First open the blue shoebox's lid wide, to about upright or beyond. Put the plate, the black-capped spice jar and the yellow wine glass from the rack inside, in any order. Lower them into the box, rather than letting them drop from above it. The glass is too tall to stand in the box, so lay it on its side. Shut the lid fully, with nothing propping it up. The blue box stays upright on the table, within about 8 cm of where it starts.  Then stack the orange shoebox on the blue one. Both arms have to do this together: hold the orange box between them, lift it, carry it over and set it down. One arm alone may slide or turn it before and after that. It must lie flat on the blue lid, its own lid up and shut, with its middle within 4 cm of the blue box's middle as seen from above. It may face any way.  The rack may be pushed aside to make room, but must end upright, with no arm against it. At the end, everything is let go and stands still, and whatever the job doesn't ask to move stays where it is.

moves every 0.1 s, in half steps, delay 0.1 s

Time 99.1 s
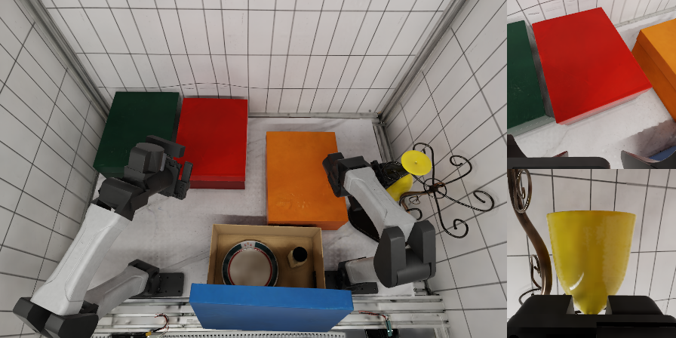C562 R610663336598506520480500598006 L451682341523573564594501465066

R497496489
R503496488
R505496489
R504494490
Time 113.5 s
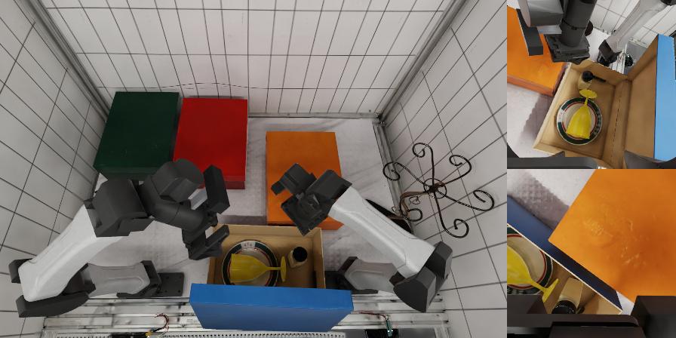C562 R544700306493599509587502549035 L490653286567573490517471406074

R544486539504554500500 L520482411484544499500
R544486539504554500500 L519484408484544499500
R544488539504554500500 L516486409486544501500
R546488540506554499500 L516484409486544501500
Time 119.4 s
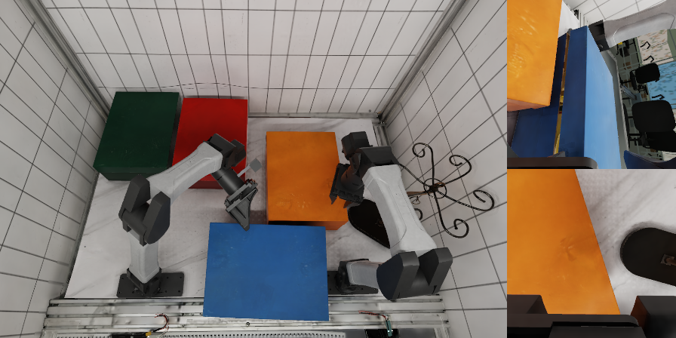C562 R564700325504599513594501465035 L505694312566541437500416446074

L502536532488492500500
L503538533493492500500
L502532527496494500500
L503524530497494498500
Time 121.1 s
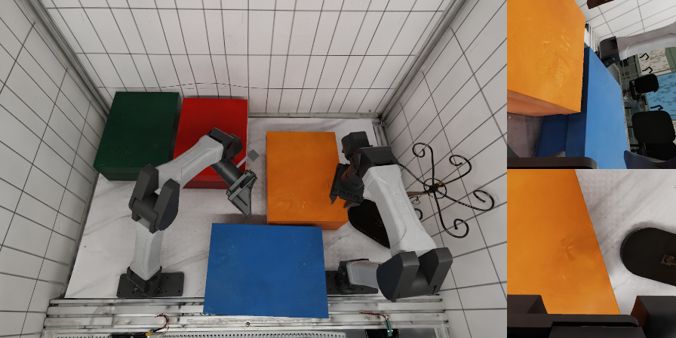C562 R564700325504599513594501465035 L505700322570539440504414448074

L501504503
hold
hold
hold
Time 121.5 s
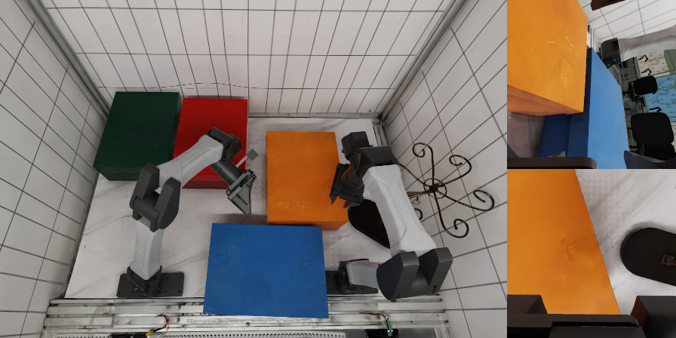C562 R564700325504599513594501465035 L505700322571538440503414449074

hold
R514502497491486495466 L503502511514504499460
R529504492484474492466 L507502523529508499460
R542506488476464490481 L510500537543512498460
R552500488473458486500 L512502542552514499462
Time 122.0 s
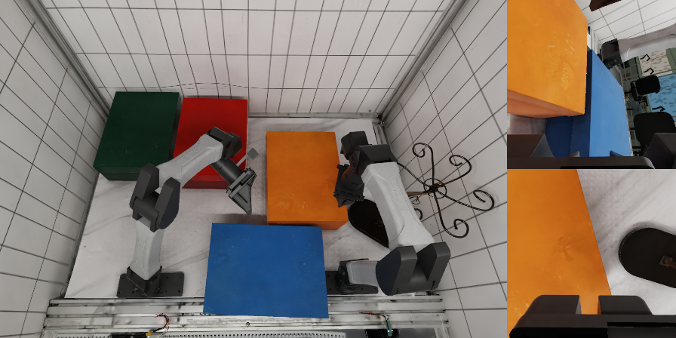C562 R567702324505600505596497472000 L506700325571541443501418442016

R558496489475454487500 L511506547555514499484
R561496488474450489500 L509510546556514501500
R566504489474452489500 L513510548557516502500
R567510490473454490500 L516510554560516502500
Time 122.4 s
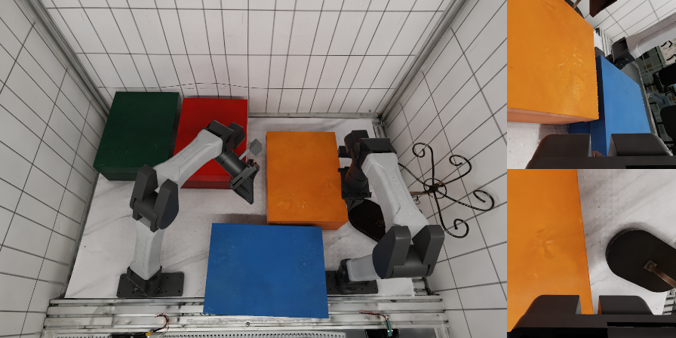C562 R577705321510599490599489495000 L508700332569554451496436424000

R550504495484466492500 L515512556558516501500
R530496497491476495500 L510516556553514502500
R515492498498484496500 L507516549545512504500
R510492499499490497500 L506516544539510505500
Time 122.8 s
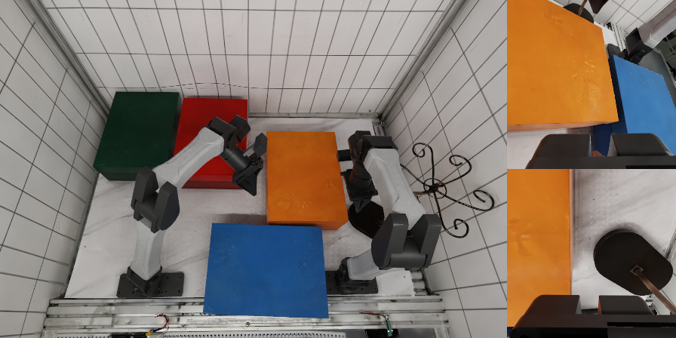C562 R581706321513598487599488505000 L510701338567562459492452413000

R507492500499494497500 L506516536532510506500
R506492499 L504518528525508506500
R503492499 L503516525523508505500
R503494499 L502514523521508504500
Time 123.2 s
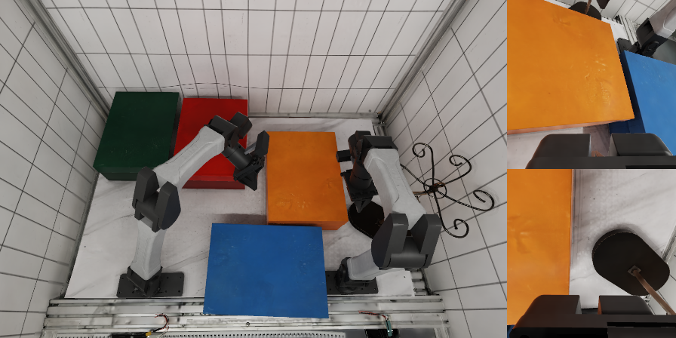C562 R582706320514598486599487508000 L510703342566566464489461408000

R502494501 L504512524521506504500
R501496503 L504512524520506505500
R500496504 L503508518516504505500
R500496504 L504506512513504506500
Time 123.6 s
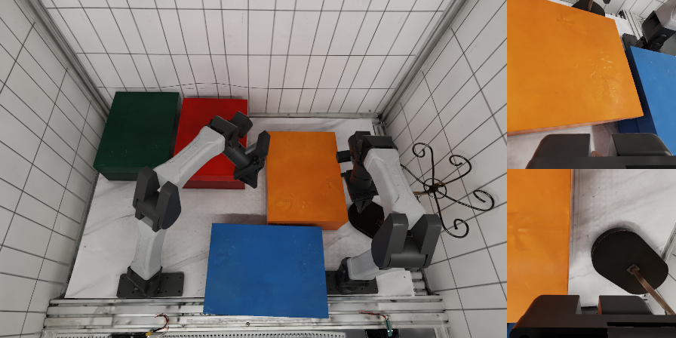C562 R583705320514598486599487508000 L510705345565568467488467406000

R499498502 L503502507510504504500
L503502507510504504500
L504500505510504504500
L504500505508504502500
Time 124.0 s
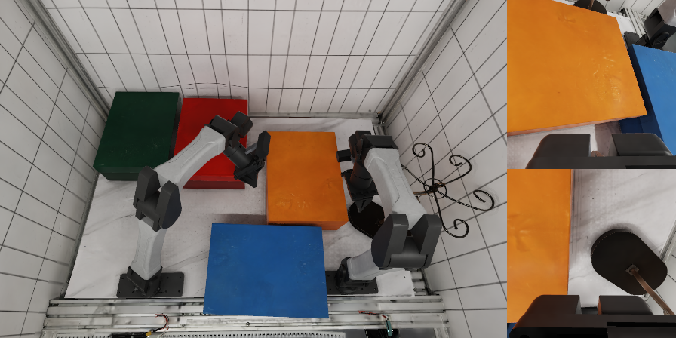C562 R583705320514598486599487508000 L510705345565569468487469406000

L503500502508502502500
hold
hold
hold
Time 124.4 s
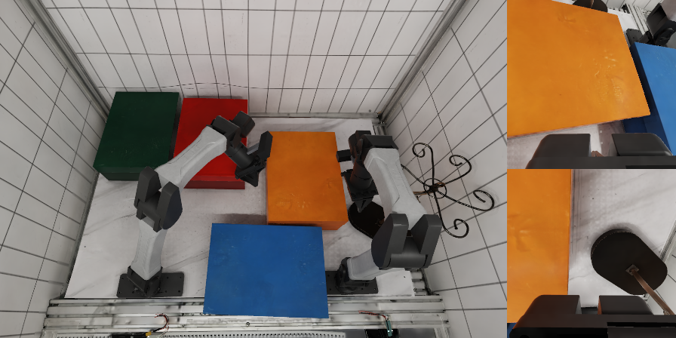C562 R583705320514598486599487508000 L511705345564571469486471405000

hold
L498500496
L498498496
L498498496
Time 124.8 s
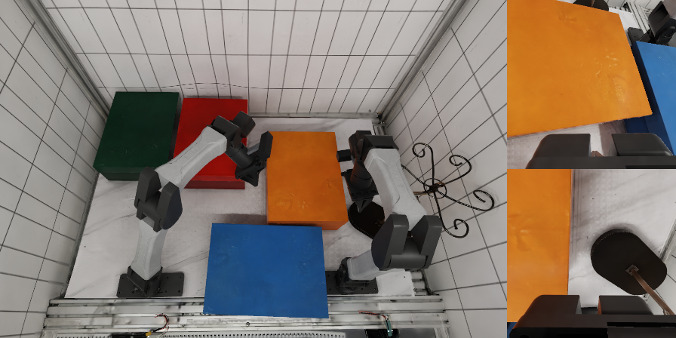C562 R583705320514598487599487508000 L511705346563571470486471405000

L498496496
L499496497
L498494499
L500492500
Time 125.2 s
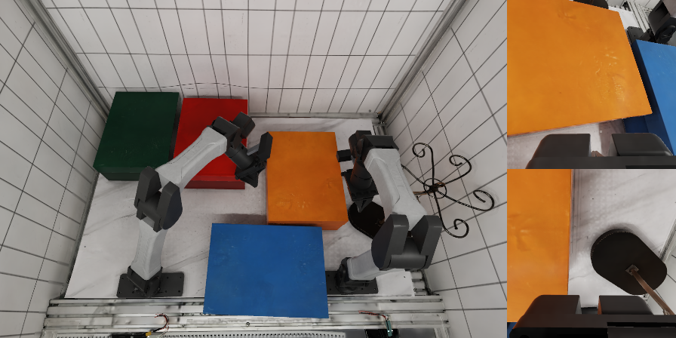C562 R583705320514598487599487508000 L511706345563571469487471405000

L500492500
R498520499497504498500 L507508504498500499500
R498538496493510496500 L516524508496500500500
R494552499493512496500 L525532506494500499500
R489556503496512495500 L536542503492500498500
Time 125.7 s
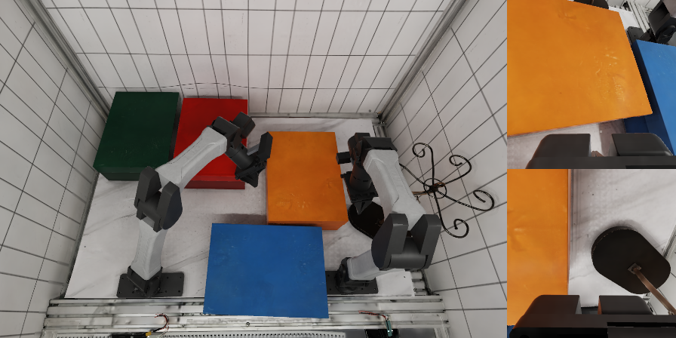C562 R582708319515598484599486505000 L511706346563571469487471405000

R479544511503512499500 L547536501489498495500
R471530513508514502500 L553526498488494493500
R469518516510514506500 L553512502490496487500
R465514511507512511500 L554502507494498482500
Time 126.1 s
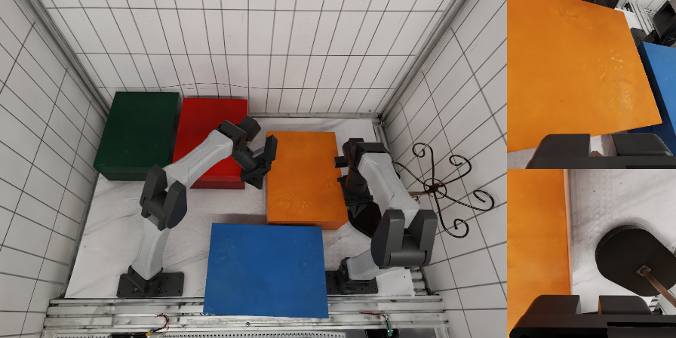C562 R579713319514598484599485499000 L516709345565569468487469406000

R467510512509512512500 L545504523498498485500
R471506513510512511500 L536506536501496487500
R474504512512514507500 L529510548502492489500
R475504513512516507500 L524512557502490489500
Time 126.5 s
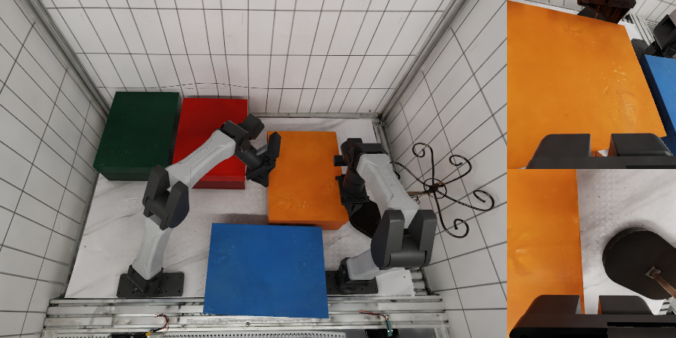C562 R577714320511599487599488493000 L520708348568567470487471405000

R473504514514518508500 L525512562501488491500
R470506519515520509500 L524514569501486491500
R464508520517522510500 L521514569500486493500
R461506521516524512500 L517516567499484494500
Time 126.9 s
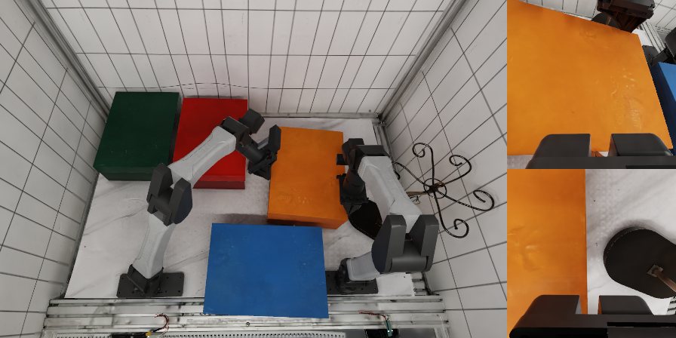C562 R575714321510599492598489482000 L522708357572565476493473404000

R456506522518528513500 L517516564498482496500
R453504523518530516500 L516516562497482498500
R449504522518534516500 L518516563497480498500
R445504525518534516500 L519518561497480498500
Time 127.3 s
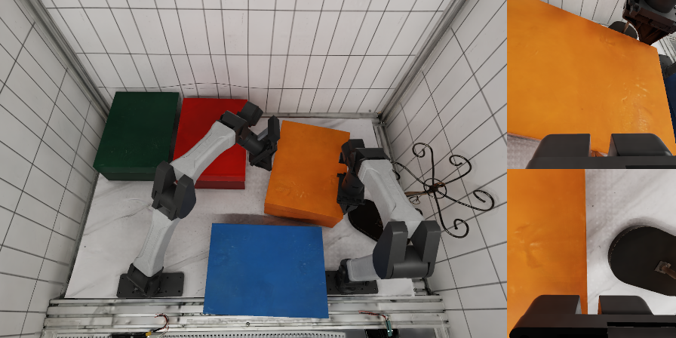C562 R571714323508600497595492470000 L523708365574565482500473404000

R444504526517534515500 L516520554496478500500
R440502529517534515500 L518520555496478500500
R438502532515532514500 L519520556497478498500
R437502534515532514500 L522520556497480498500
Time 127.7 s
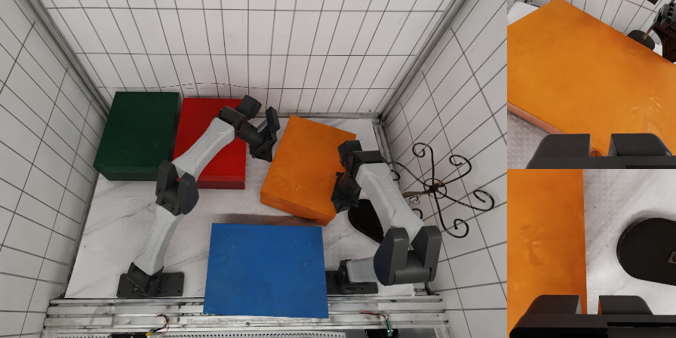C562 R565714325506600502590495456000 L524708374576565491511474404000

R442500530514530511500 L519524549497480498500
R447500529513528510500 L516524543494480499500
R467500515509520505500 L502530532492482502500
R482500506503514502500 L492532528492486505500
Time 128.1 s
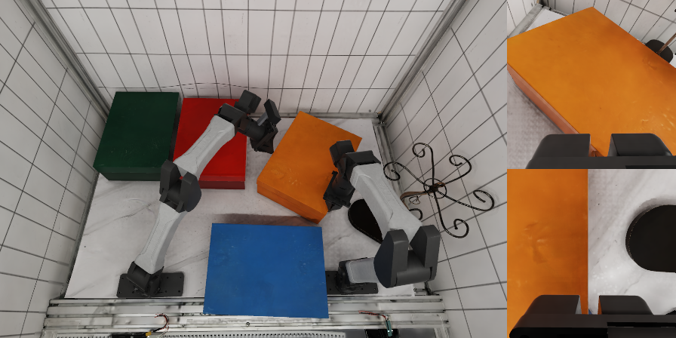C562 R560714326506600504584497445000 L525708381576565500521475406000

R493502500500510500500 L488534523494490506500
R499500497501506498500 L485532521494490506500
R503498495501506498500 L481532516493490507500
R507496493 L478530517493490507500
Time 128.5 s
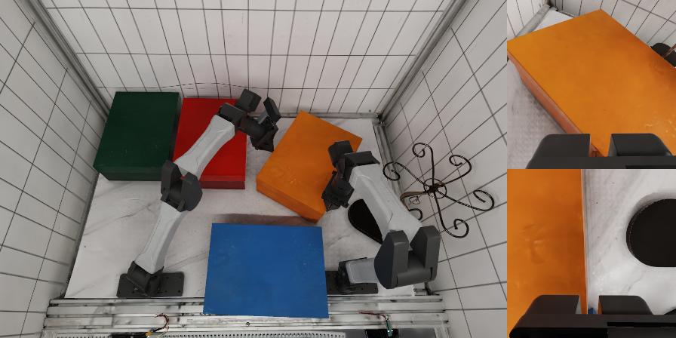C562 R559714326506600504582498442000 L525708382576565501523475406000

R511494490501506498500 L472528518493490507500
R513496490499506497500 L470526519493490507500
R515496488498506496500 L471524517493490507500
R512500491498504496500 L477524511491492506500
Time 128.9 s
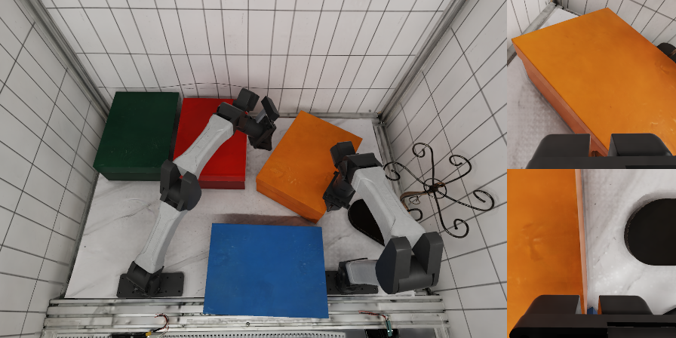C562 R560713326506600506581499441000 L522708384575566503526475407000

R508502491 L483522508492494505500
R507502493 L487520506492496505500
R506502494 L489520507492496505500
R505502496 L490522508495496504500
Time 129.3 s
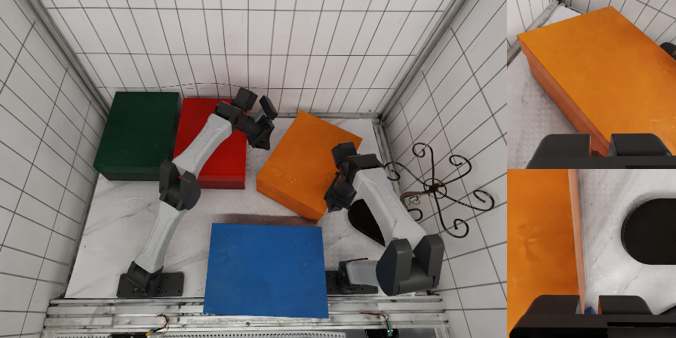C562 R561713325507600506581498441000 L522707385575566504527475407000

R505502496 L490532505492496505500
R503502495 L489536503491496506500
R502502497 L489532503492496505500
L493520500495498504500
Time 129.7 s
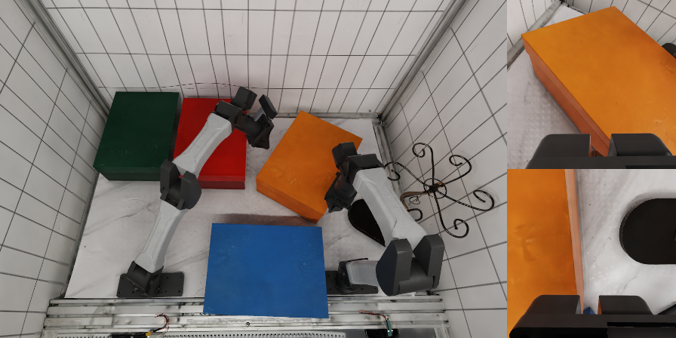C562 R561713325507600505580497440000 L520711386573568503529473408000

L498504499
L503494499
L504492500
L504492500
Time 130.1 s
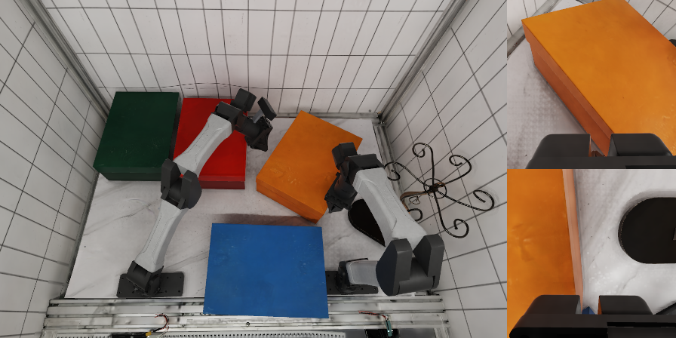C562 R561713325507600505580497440000 L520712386573569503530472409000

L504492500
L504492500
L504492500
L503494499
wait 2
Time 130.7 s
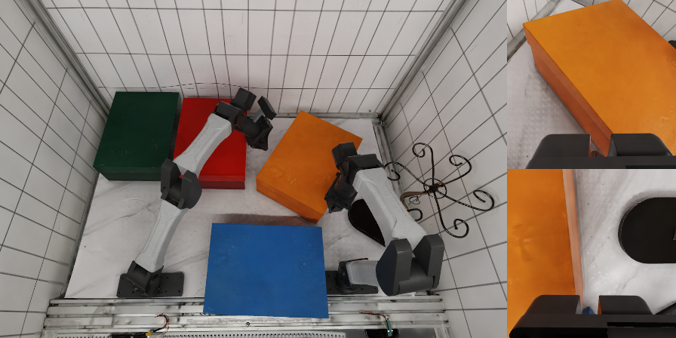C562 R561713325507600505580497440000 L520711386573568503530473408000

hold
R501476498 L504504509496488502500
R505452496504502498500 L507506516494474506500
R501432510511502497500 L510508525493464507500
R496418526518504497500 L512512533493458507500
R487432548528504496500 L517512534492456505500
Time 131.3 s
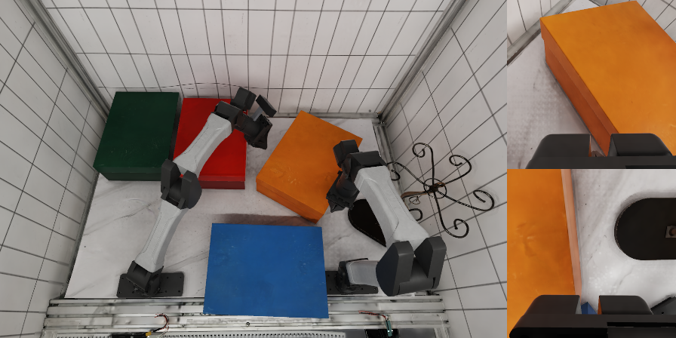C562 R562706326509599507579497439000 L519712389569572511543471415000

R483450562533506497500 L523510535493454503500
R482472571537506497500 L523508535494452501500
R485480585543508498500 L524504538497452498500
R487484598549508500500 L519502530499464497500
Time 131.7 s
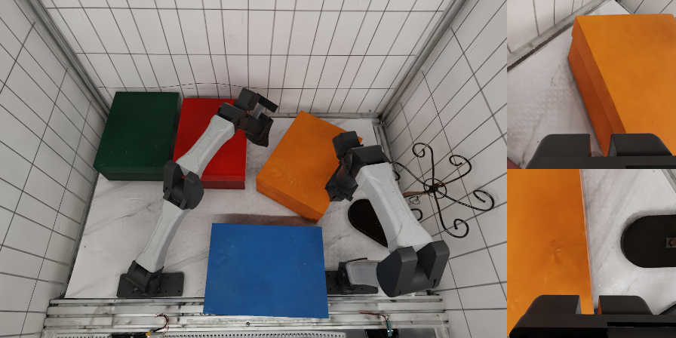C562 R560702335512597522577505436000 L521713394563574524563469429000

R489486601551508501500 L512504522499478497500
R493492599551510501500 L507506511501488498500
R496492594551510501500 L507506507
R500490587551510501500 L509504505
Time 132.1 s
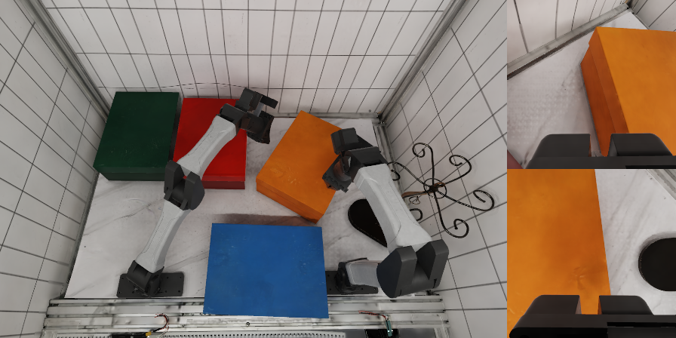C562 R560704347514591539574517435000 L521715396561574528568469434000

R502484584552508499500 L508496502
R507482577549508500500 L508492502
R510480572548510499500 L507494500
R515478563543510498500 L504494498
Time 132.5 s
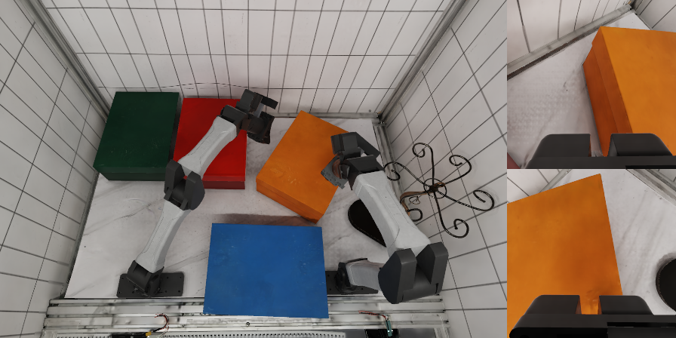C562 R561706354516584553572526436000 L521715397561574529569469434000

R518478555540510499500 L501492498
R522476549539508498500 L498492499
R524476541536508499500 L498492499
R526476535533508497500 L498488499
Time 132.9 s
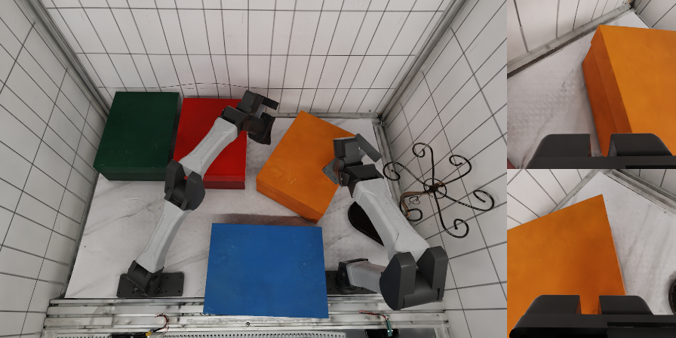C562 R564707359520576562569534437000 L522716396561574529568469434000

R526476530531508496500 L500486500
R526478526529506495500 L500486500
R528478520526504495500 L500486500
R527478517523504493500 L500488500
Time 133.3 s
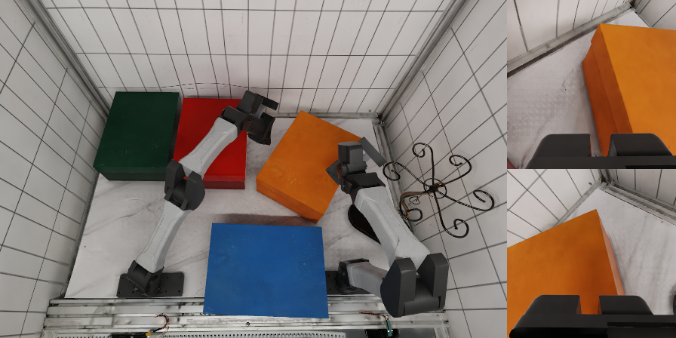C562 R568707361524569568567539437000 L522715396561574529568469434000

R524476515522504495500 L500492500
R520478513520502494500
R523480509518502494500
R524480507516502493500
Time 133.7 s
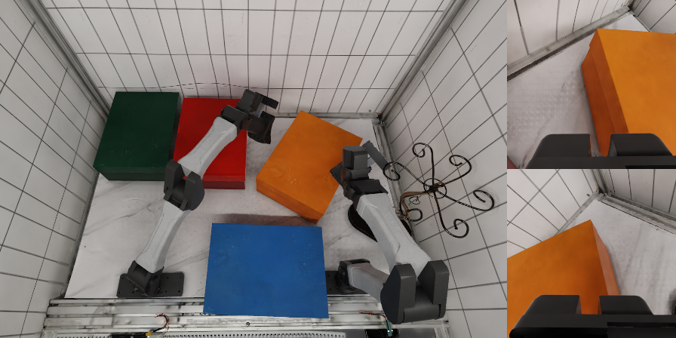C562 R572707361527564572565542437000 L522714396562573529568469434000

R524480507516502493500
R523482505516502493500
R521484504516502493500
R518482504514502492500
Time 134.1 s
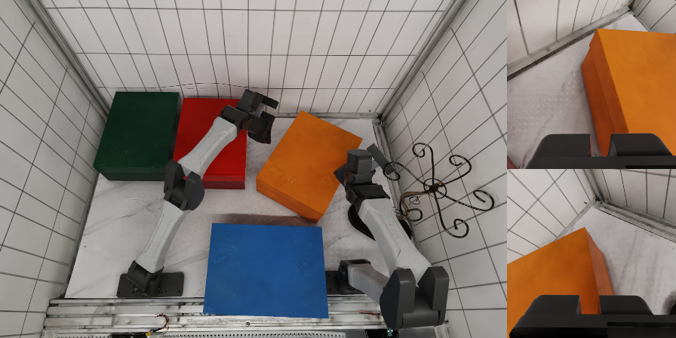C562 R575708361530561573565543437000 L522714396562573529568469434000

R517482506513500494500
R517482506513502494500
R518484504513502494500
R510484504510500495500
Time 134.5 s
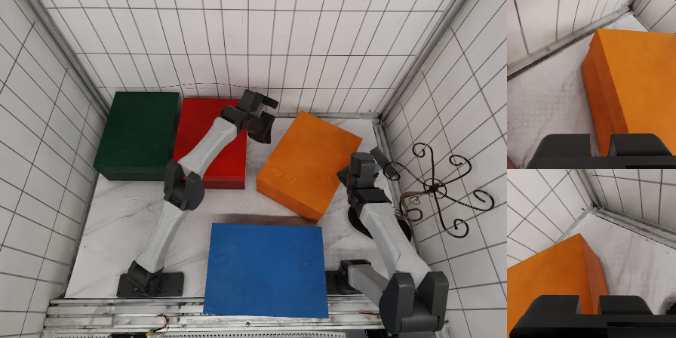C562 R578708360532559574564544437000 L522714396562573529568469434000

R506482506510498495500
R504480509509498496500
R503482507508498495500
R503484507507498497500
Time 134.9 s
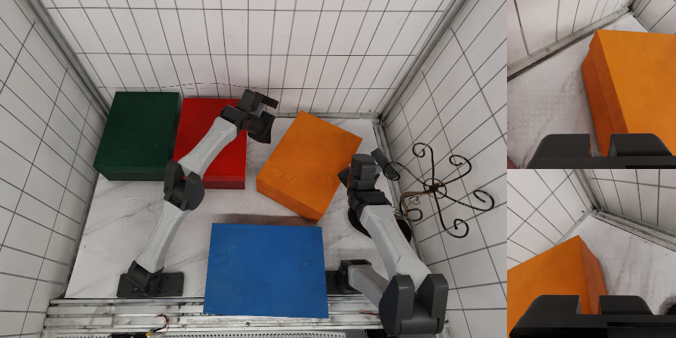C562 R578707360533557575564545438000 L522714396562573530568469434000

R503484507507498497500 L498504499
R501486506507498497500 L498504499
R500490504
R501494503 L498504499
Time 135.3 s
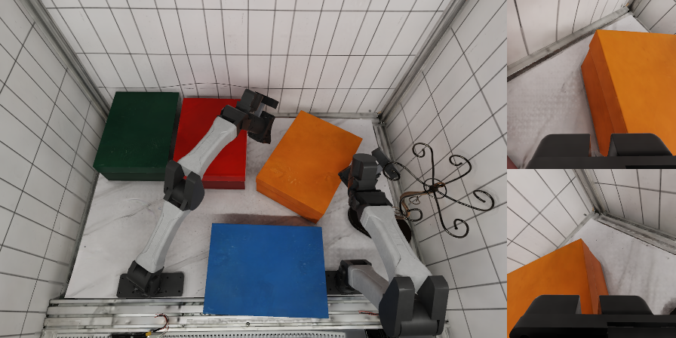C562 R579705361533555577565546439000 L522714396562573530568469434000

hold
L498504499
hold
hold
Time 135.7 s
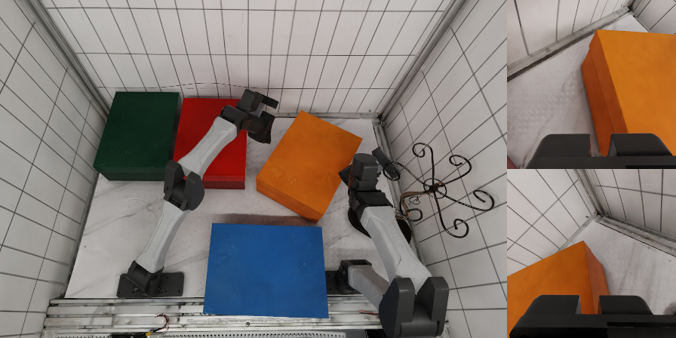C562 R579705361533554577566546440004 L522714396561573529568469434000

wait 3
R498502499499500502540
R498504499499500502540
R498502499499500502540
R498504499499500502529
R498502499499500502511
